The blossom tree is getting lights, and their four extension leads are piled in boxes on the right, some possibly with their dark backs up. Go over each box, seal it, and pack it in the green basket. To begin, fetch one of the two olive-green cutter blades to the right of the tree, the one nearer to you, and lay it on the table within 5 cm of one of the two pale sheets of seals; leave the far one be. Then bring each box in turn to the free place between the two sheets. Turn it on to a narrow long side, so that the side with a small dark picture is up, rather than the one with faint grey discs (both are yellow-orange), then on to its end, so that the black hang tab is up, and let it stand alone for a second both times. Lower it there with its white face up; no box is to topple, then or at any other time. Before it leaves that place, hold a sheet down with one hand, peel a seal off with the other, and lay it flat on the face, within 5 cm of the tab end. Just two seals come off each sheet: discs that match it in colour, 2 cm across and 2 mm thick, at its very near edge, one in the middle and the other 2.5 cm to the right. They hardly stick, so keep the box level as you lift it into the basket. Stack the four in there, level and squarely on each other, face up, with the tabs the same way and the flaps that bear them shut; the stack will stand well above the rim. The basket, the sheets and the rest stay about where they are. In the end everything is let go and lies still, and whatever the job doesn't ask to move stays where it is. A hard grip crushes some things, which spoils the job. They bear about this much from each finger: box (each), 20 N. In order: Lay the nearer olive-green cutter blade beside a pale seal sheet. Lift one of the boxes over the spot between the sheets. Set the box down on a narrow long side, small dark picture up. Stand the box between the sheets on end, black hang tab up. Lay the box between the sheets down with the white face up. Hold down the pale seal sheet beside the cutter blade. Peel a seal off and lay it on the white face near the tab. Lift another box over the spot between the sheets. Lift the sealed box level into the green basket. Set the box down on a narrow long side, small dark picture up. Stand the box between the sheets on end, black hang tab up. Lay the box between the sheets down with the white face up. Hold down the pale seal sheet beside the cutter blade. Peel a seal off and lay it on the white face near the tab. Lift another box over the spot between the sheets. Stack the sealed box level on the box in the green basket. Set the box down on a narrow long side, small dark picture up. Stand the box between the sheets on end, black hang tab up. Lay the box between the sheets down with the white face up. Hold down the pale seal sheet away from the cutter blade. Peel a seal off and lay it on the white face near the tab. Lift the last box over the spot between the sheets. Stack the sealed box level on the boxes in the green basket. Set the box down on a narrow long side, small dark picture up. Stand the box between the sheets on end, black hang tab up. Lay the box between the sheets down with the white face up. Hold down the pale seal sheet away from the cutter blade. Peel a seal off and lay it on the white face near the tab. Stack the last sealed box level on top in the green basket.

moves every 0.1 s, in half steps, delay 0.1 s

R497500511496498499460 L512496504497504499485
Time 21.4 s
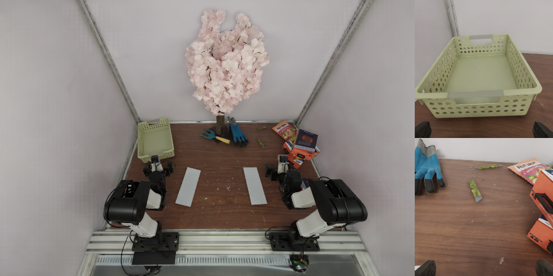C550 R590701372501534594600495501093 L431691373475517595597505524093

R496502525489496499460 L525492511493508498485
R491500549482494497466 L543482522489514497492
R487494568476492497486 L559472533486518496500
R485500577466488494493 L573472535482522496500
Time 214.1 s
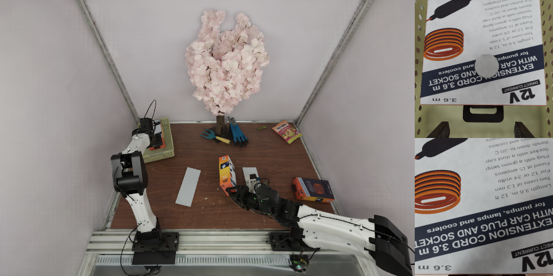C550 R520681325423542548540590484039 L418694406487585551597499526059

R496496487501494508500 L522422446
R498500488500494506500 L545430451498502494518
R499502490499494504500 L568438458500502494518
R499502490 L579448465499504492510
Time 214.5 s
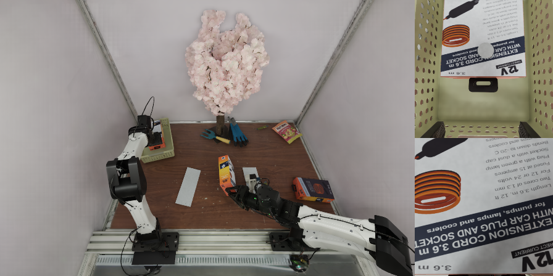C550 R519680324422541548538591484039 L421685400488585551597498525072

R498498494 L583454464501502491500
L578456462501500491500
L578456462503498491500
L578458457503498491500
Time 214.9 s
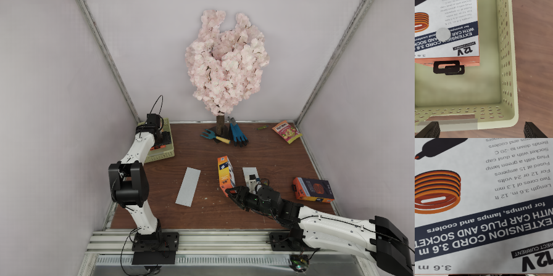C550 R519680323421539546537592485039 L435681397494586550598494521077

L577460453501498491500
L570462451501496491500
L565462449501496491500
L564462445501496491500
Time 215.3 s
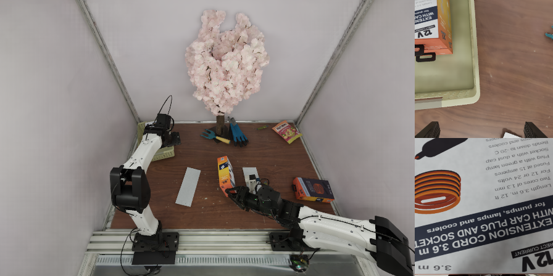C550 R519680323420539546537592485039 L450678392500586551598489517077

L563462441499496492500
L562462439499496492500
L559462436499496492500
L556464433499496492500
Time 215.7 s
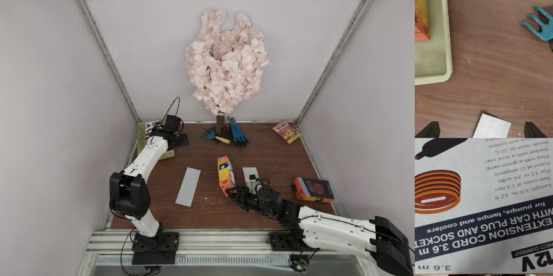C550 R519680323420539546537592485039 L462674385506586550598485515077

L553464430499496492500
L550464429499496492500
L545466426499494492500
L542466425497494492500
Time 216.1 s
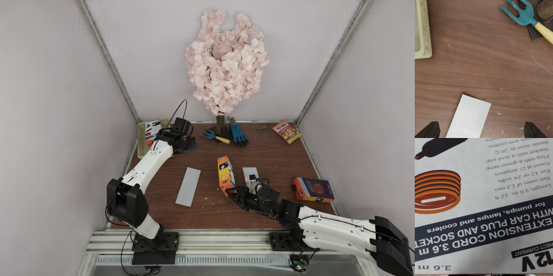C550 R519680323420539546537592485039 L474670376512586549597480512077

L539468422497496492500
L537466422497496492500
L532466418497496492500
L527466417497496492500
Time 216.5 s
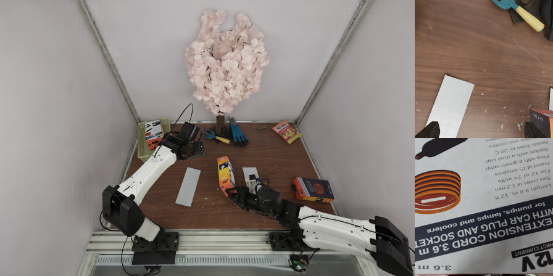C550 R519680323420539546537592485039 L483666366517586548596475510077

L522468415497496492500
L518470414496494495500
L515470413496494495500
L511470412496494493500
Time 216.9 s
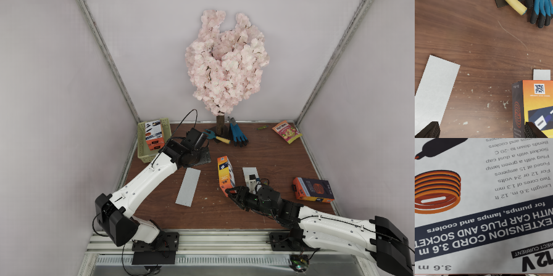C550 R519680323420539546537592485039 L491662353523586546595471507077

L508470417496494493500
L510472421496494493500
L521484436497494497500
L532492449497492499500
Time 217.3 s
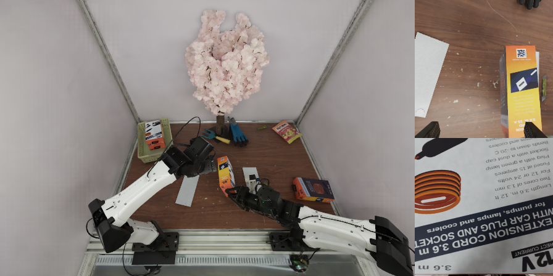C550 R519680323420539546537592485039 L497659341527586542594467506077

L542498467502490499500
L544502481502490499500
L538500494504488499500
L532494500506488498500
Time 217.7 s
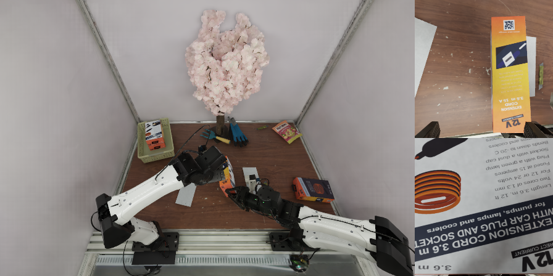C550 R519680323420540546537592485039 L505662333527588539595469506077

L528486501509490495500
L523482501509492495500
L520484502509492495500
L516484503508492497500
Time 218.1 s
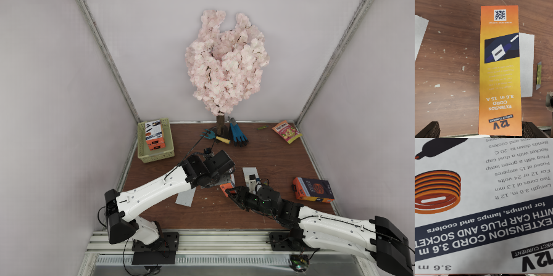C550 R519680323420540546537592485039 L510664332526588540595468507077

L510484505508494497500
L509482503508494497500
L509482503508494497500
L513484500508494497500
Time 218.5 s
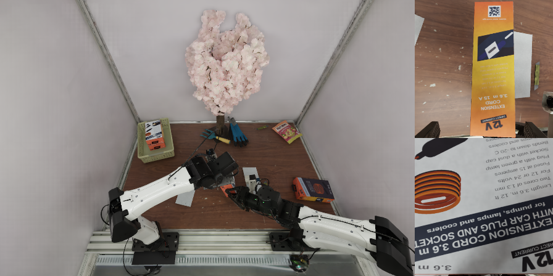C550 R519680323420540546537592485039 L512664331526588540594468508077

L509484503508496497500
L502482506508496497500
L498480507508494497500
L496480508506494498500
